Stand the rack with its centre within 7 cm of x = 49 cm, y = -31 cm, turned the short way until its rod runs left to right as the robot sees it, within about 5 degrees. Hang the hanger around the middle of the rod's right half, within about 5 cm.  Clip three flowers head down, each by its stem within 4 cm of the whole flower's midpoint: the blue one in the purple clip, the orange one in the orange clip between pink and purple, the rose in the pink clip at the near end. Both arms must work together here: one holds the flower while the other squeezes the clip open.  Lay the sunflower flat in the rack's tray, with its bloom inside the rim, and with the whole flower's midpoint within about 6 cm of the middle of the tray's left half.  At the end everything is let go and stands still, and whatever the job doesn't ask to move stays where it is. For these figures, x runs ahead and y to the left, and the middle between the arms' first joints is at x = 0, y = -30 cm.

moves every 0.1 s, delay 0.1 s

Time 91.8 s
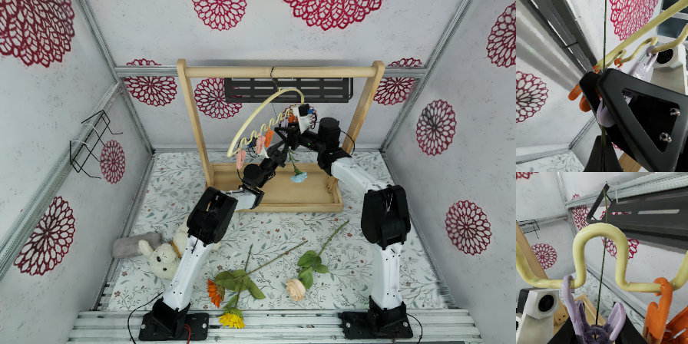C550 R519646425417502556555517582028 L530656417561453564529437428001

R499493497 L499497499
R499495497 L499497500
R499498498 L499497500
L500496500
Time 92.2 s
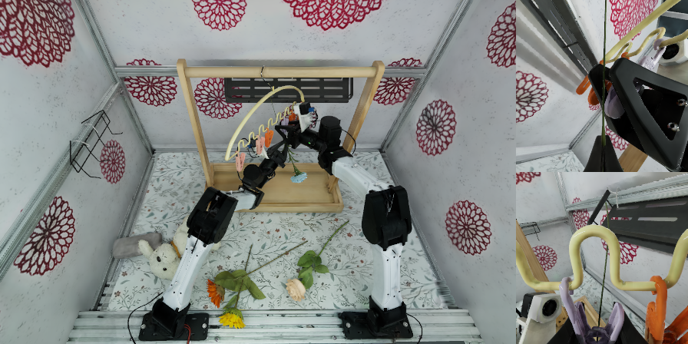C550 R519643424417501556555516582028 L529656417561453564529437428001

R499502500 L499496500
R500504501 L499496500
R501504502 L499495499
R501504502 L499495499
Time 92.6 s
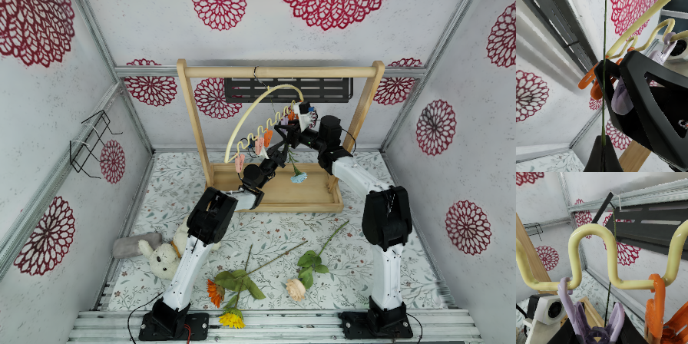C550 R518642423416501555554516582028 L530656417561454565529437428001

R501504502 L499495500
R501504502 L499496499
R501504502 L499496499
R501504502 L499495499
R501504502 L499496499
R501504502 L500498500
R501504502
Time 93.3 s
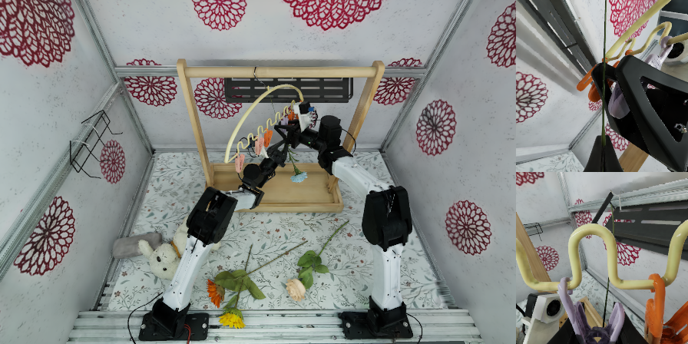C550 R518642423416501555554516582028 L529655417560453564529437428001

R501504502
R500504502
R494506503 L493500505
R487507504 L485500510
R483509505 L480501512
R478515506 L474502513
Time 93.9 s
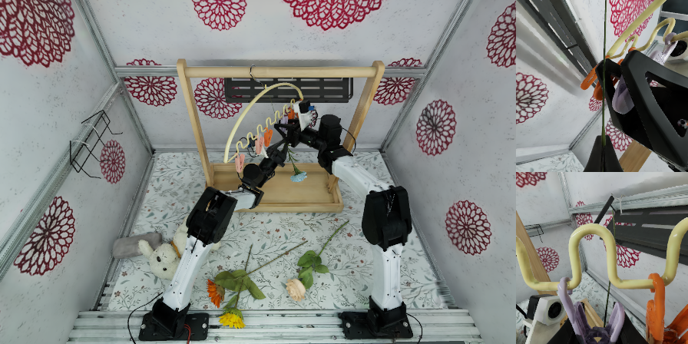C550 R517640423416499555554515583028 L528655418560453565529437428001

R477520508497501499500 L471504509500500501500
R479521510497502499500 L473506503500500502500
R481521511497503499500 L475507497500501503500
R481521510497503499500 L476504495502501503500
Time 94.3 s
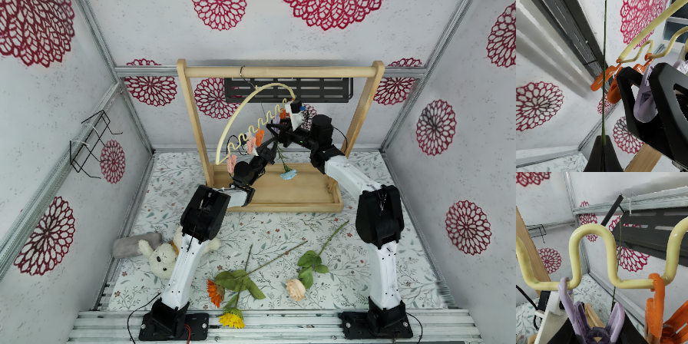C550 R511641424416498553553514584028 L519658422559456568532436430001

R485520508496502499516 L475501494503501503500
R490518505496501499516 L474501494503500503500
R501516500496501499510 L482500495503500502500
R511516498496502498500 L491498496503501501500
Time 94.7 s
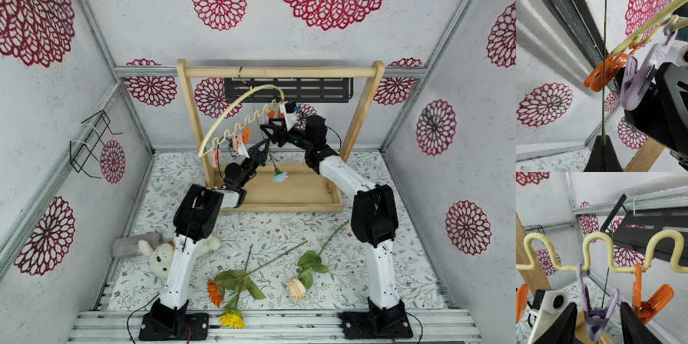C550 R507642425416498554553513584044 L511660421559458569535437431001

R517516494495502498500 L498497496503502501500
R520509488495501499500 L500498496503502501500
R518498490 L500499497
R516490489496501503500 L499499497
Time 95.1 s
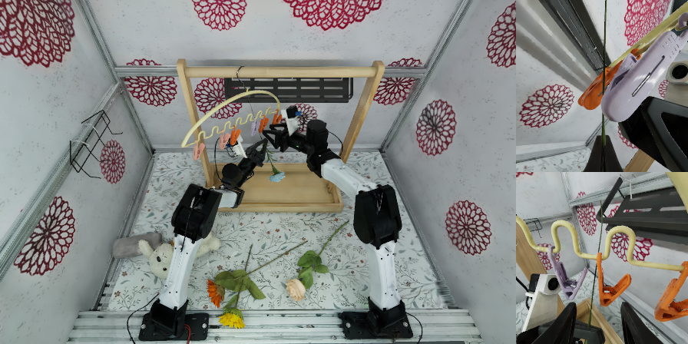C550 R510647423416502555554517582044 L510659421560457568535438430001

R512491489493501506500 L498499498
R510497488489501506500
R509501492490501505500 L498502500
R509501494489501505500 L499502501
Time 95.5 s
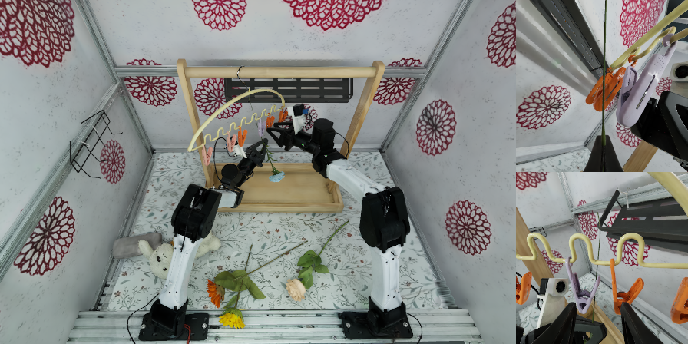C550 R513642421417499555554522582044 L510658420561456566534439428001

R510502494488501506500
R510502493487502506500 L500502501
R510501492487502506500 L500502501
R509501492488502506500 L500502501
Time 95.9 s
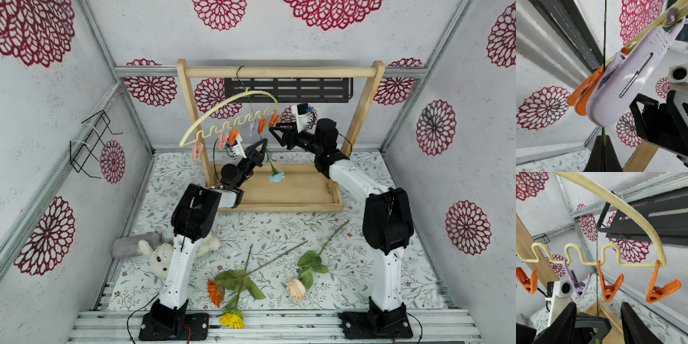C550 R515641419417499556553532579044 L509658420561456566534440428001

R507503494491501504500 L500502501
R506506497493501502500 L500502501
R505508499495501501500
R505508499496501500500
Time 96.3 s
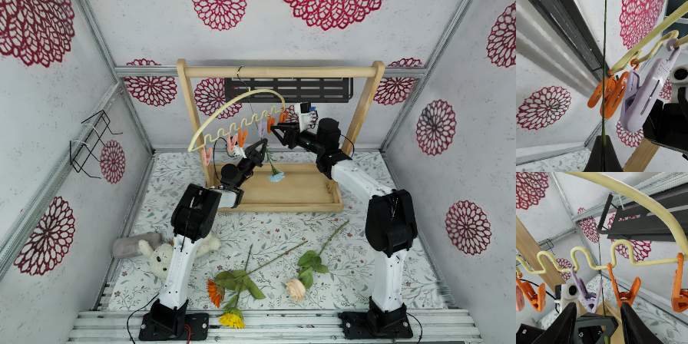C550 R516639418417499556551538577044 L509658420561456566534440428001

R504508498496501500500 L500502501
R504506499497501499500
R502503499
hold
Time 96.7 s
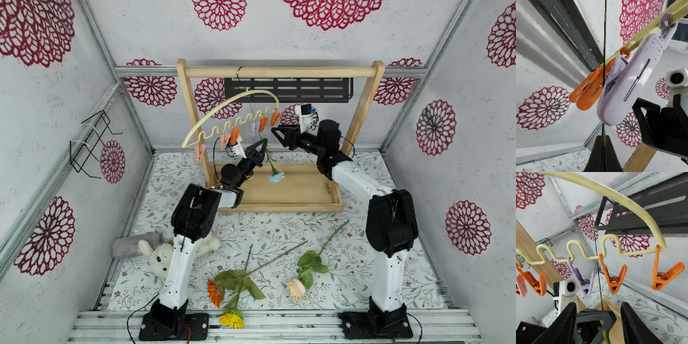C550 R516641418417500556552540576044 L509658420561456566534440428001

hold
R501502500
R500503500
R500503500
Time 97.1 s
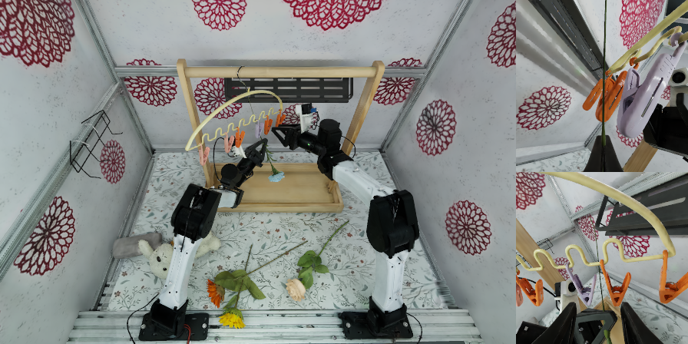C550 R517641418417500556552541575044 L509658420561456566534440428001

hold
hold
hold
hold
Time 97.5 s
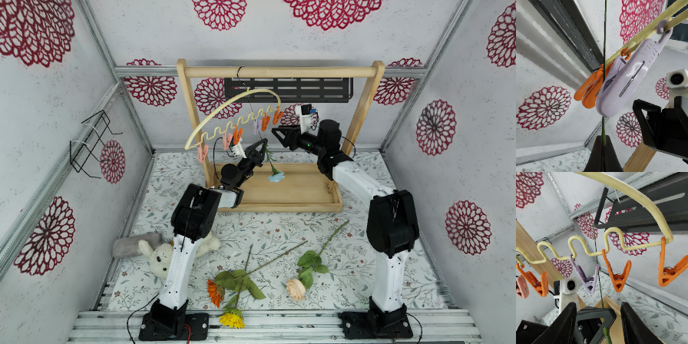C550 R517642418417501556552541575044 L509658420561456566534440428001

hold
hold
hold
hold
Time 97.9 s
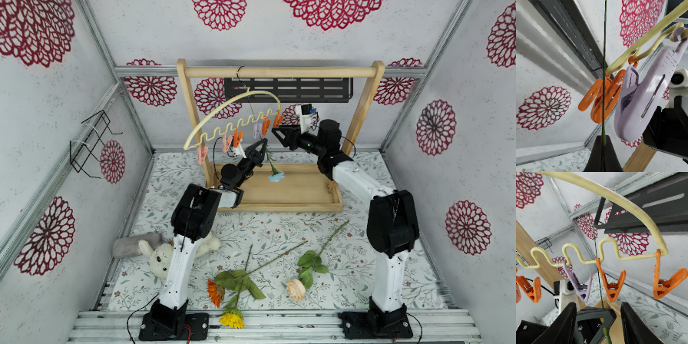C550 R517641418418501557552541575044 L509658420561456566534440428001

hold
hold
hold
hold
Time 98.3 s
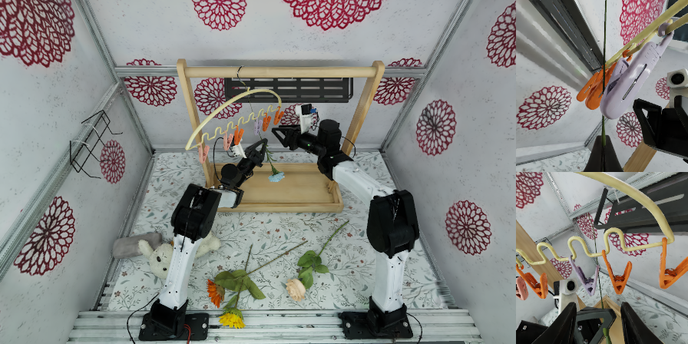C550 R517641418418501557552541575044 L509658420561456566534439428001

hold
hold
hold
hold
